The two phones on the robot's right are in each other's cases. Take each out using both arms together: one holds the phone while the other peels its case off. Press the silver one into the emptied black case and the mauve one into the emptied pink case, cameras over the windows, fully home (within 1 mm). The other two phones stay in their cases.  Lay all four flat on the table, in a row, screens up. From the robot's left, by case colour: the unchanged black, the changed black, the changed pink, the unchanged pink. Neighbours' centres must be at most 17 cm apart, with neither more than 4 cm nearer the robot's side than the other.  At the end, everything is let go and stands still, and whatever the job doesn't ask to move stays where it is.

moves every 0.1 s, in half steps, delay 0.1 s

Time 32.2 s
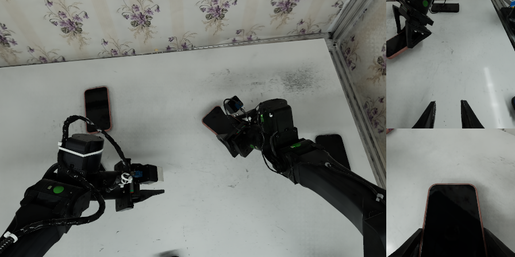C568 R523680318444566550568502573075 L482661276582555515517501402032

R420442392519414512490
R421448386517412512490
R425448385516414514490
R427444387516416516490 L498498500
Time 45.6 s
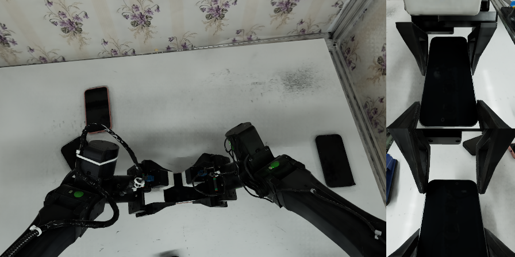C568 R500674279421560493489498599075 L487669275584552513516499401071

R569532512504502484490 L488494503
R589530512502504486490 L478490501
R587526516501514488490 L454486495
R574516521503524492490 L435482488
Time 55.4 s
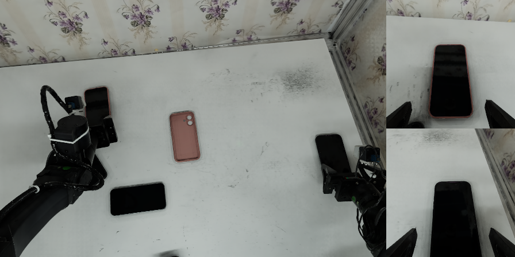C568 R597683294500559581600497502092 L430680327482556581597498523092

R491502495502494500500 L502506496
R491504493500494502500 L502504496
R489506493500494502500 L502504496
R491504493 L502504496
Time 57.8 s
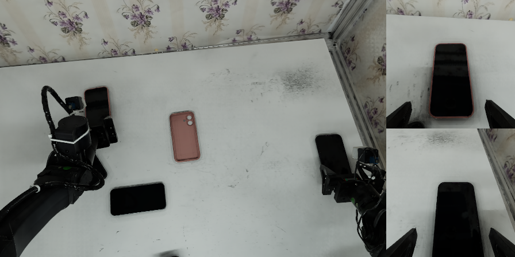C568 R596684293497557582600498505092 L430681327482557580597499523092

R510514537 L492516568
R513502544 L489512573
R510496537508500499500 L489516561
R505500529506500499500 L491522545
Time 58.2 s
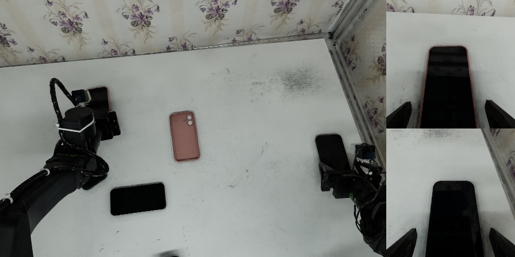C568 R598688297497559581600498505092 L429687335482558579597499523092

R502510518 L493522527
R500518516 L493516521
R499522512 L494502519506500497500
R497524510 L494504517
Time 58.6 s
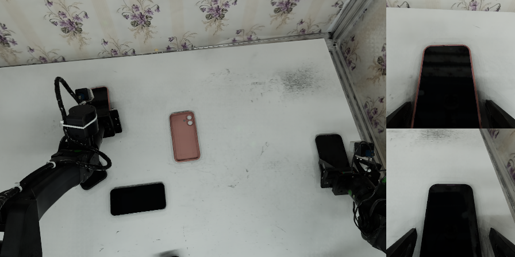C568 R599690299498558582600497505092 L429691338482558579597500522092

R495518505 L494504513
R496512504 L495504511
R494508501 L495504509
R494508501 L495504509
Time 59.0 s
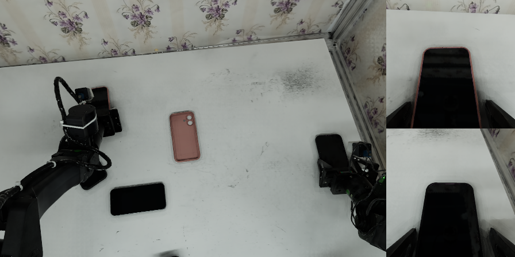C568 R599691300498557582600497505092 L429691339482557580598499522092

R492510499 L495504507
R492512499 L498504504
R492512497 L500504500
R492510497 L500504498
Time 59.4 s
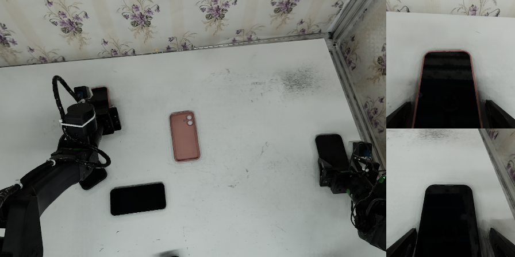C568 R599691300498556583600496505092 L428691340483557581598498522092

R494506499 L500504498
R496504500 L500504498
L500504498
L500506498
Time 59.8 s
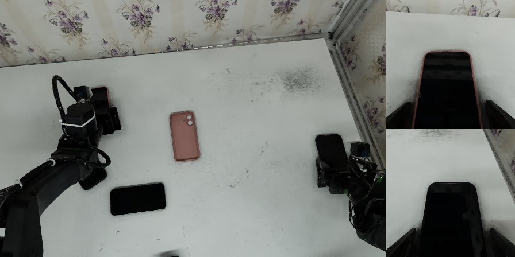C568 R598692300497557582600498505092 L428691340483557581597498522092

L500506496
L500504496
L500504496
L500504496
L500504496
L500504496
L500504496
L500504496
L500504496
L500504496
L500504496
L500504498
L500504498
L500504498
L500504498
R500500500500500500463 L500504498498500502463
R500500500500500500463 L500504498498500502464
R500500500500500500481 L502504498500500500481
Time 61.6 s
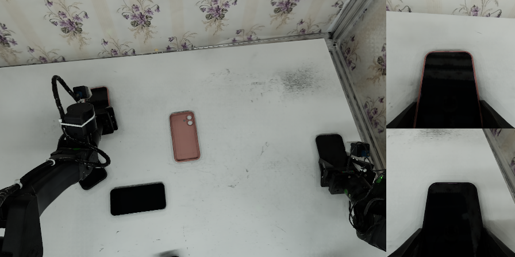C568 R598692300497557582600498505075 L428691340482557580597498523075

R500500500500500500481 L502504498500502500482
R500492500500500500482 L502494498500502500482
R500482500 L504486498500502500482
R500456500 L502460498
R500430500 L502434498
R501406506 L504406500
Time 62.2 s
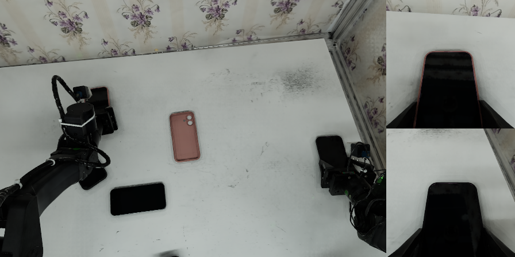C568 R598691298498559581600498504074 L428691340482557580597498523074

R504390517506498499490 L502384502
R504404517506498499490 L503378510508500503490
R501422510 L504372519516500502490
R497448506 L523374525522500503490
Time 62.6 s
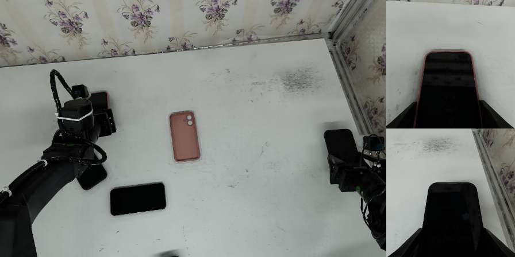C568 R598679299498558581600498504074 L428689335483566573597500523074

R499456508 L543374525528502501490
R502454514508498499490 L578376525532502502490
R504450519512498497490 L608376523534502502490
R505446523517498496490 L623378518536500500490
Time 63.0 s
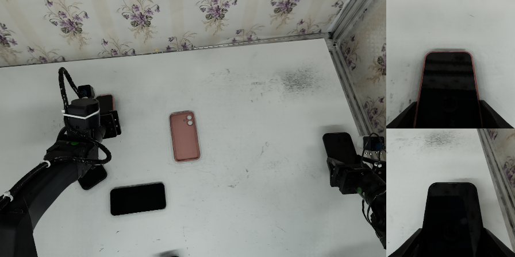C568 R597679297496563578600501504074 L435688332484570570598501521074

R507444525517498494490 L623376518536498500490
R507444525517498494490 L615376519538494498490
R507444525517498494490 L610374521539492496490
R507450523517498494490 L612376521539492496490
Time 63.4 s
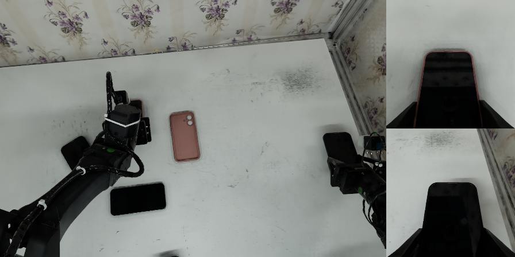C568 R597678297497562578600500504074 L457688328487570571599502516075

R502470514510498497490 L614380523537492494490
R499488508 L616388522535490494490
R498496504 L617402520533490494490
R498496504 L615420513529490495490
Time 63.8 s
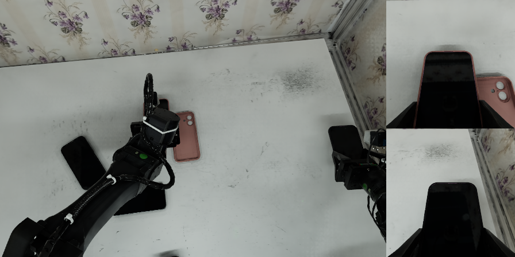C568 R598673299498559581600498504074 L478681326489566574599501514075

R498496504 L614430507525490497490
R500496504 L614428507525490495490
R500498504 L616424507525490495490
L612422507527490493490
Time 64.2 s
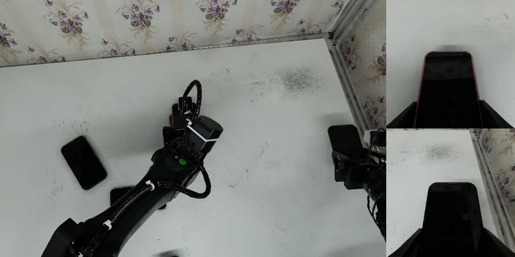C568 R598673300497558581600498505074 L498681322490566574599501512075

L610426507525490493490
L594442507523490495490
L582454507523488495490
L555466510523488497490
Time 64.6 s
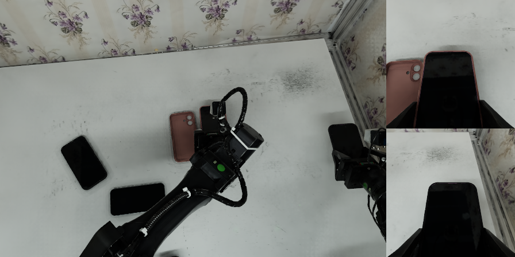C568 R598672300497557582600498505074 L517681319492565576599500511075

L537472514523488497490
L516464522523488495490
L509450529525490493490
L510432531527492489490
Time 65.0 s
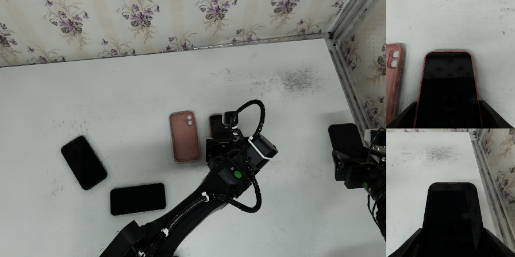C568 R598672300497557582600498505074 L523689316489566574599503512075

L510430531527492489490
L510430531527492491490
L510430531527492491490
L510430531525494491490
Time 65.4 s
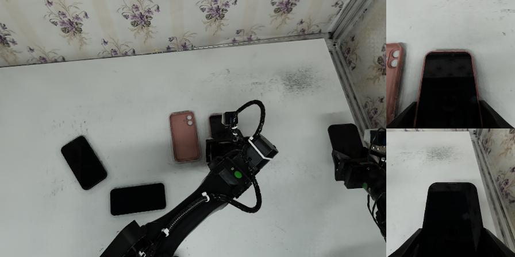C568 R598673300497558582600498505074 L523689317489566574599503513075

L510430531525494491490
L513434530523494491490
L513438526521496490490
L512448519517498492490
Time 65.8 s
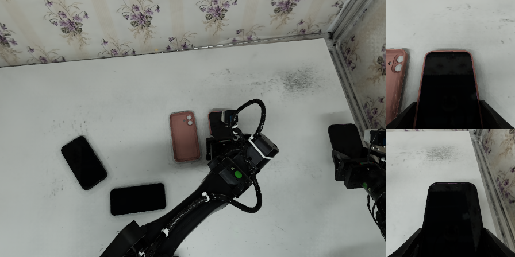C568 R598673300497558582600498505074 L523686319488562578599501515075

L507466509509500495490
L504476502
L504480500
L504482498
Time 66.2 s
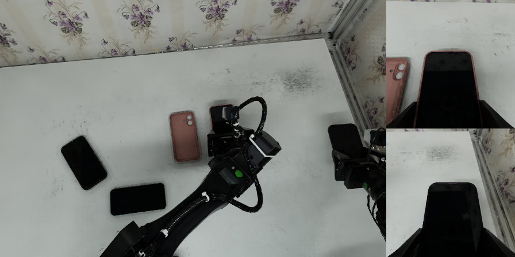C568 R598673300497558582600498505074 L524683321488558580599498516075

L504482498
L502486498
L500488498
L500492498
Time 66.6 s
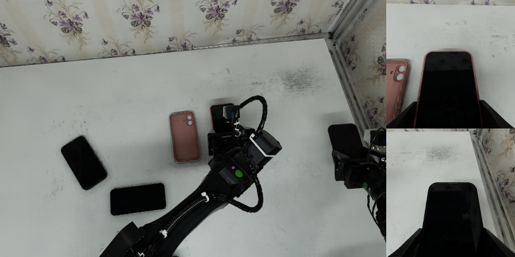C568 R598673300497558582600498505074 L524681321488558581599498516075

hold
L500506496
L500510496
L500510498
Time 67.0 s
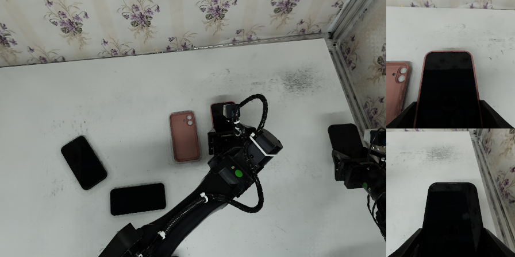C568 R598673300497558582600498505074 L524680321489557581599497516075

L500508498
L500508498
L502506498
L502506500
L500512500
L500518500
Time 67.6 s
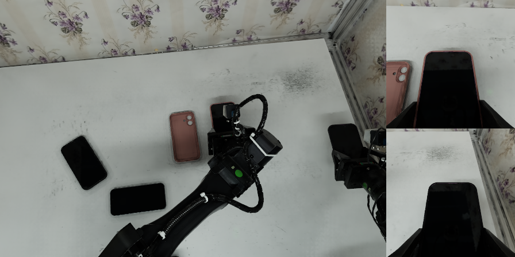C568 R598673300497558582600498505074 L524680321489558581599497516075

L500534500
L498552500
L498570498
L496582498
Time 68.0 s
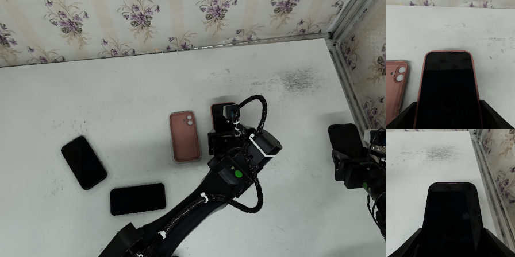C568 R598673300497558582600498505074 L524681321489557581599496516075

L498578498
L498580500
L496578498
L495580495495498505490
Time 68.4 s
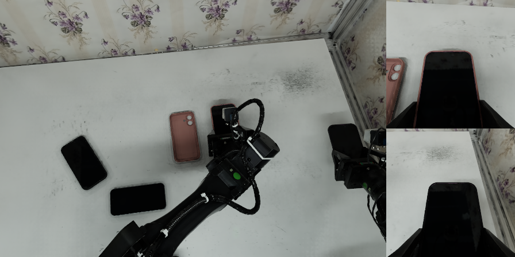C568 R598673300497558582600498505074 L524684321490556582599494516075

L493574495493498507490
L493568493493500507490
L491558495493498507519
L493548495495498505519
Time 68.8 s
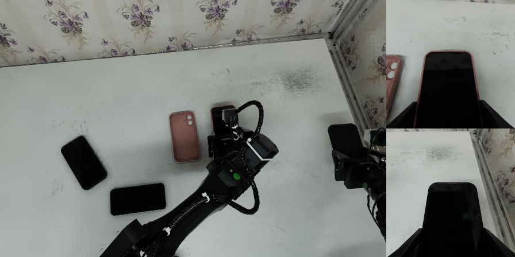C568 R598673300497558582600498505074 L524686321490556582599495516076

R498500498 L493544495495498505515
R494500497500498500490 L493540493493500505500
R473500493500486500490 L491524493493498507500
R451500488500474500490 L491506493493498507500
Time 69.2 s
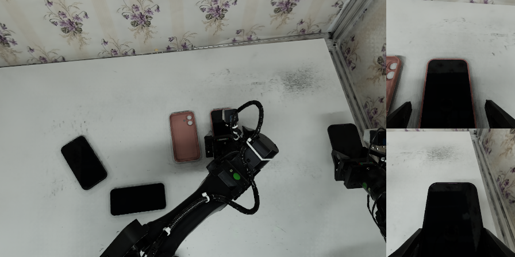C568 R598673300497558582600498505074 L525686322490556582599494516092

R414502480500454500490 L491478493493498507500
R387502471500438500490 L489458493493498507500
R367502462500428500490 L487448490493500507500
R360508456498424500490 L487444488493500507500
